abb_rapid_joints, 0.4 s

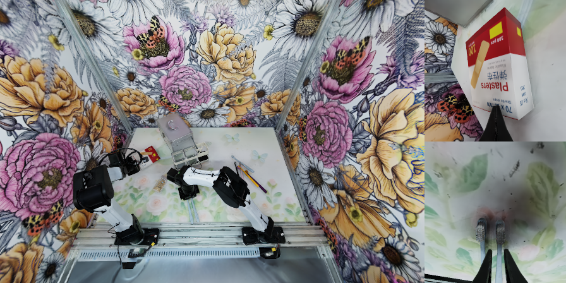R joints 62 129 97 -61 -3 41, 191 63 20, -5 -2 -100, 34 -94 1, 18. L joints 23 100 44 10 20 85, 403 411 54, 74 -6 -67, -64 -37 -67, 0. Camera -149 -51 902, 65 -1 -76, -1 -100 0
T_ROB_R: MoveAbsJ [61.8,128.7,97.4,-61.1,-2.5,41.2], vmax, fine, tool0;
T_ROB_R: g_MoveTo 17.9;
T_ROB_L: MoveAbsJ [23.1,99.9,43.8,10.2,20.1,84.7], vmax, fine, tool0;
T_ROB_L: g_MoveTo 0.0;

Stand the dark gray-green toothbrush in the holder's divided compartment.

T_ROB_R: MoveAbsJ [61.8,128.7,96.0,-59.9,-2.6,41.1], vmax, fine, tool0;
T_ROB_R: g_MoveTo 17.7;
T_ROB_L: MoveAbsJ [26.5,100.5,40.9,10.1,20.4,87.6], vmax, fine, tool0;
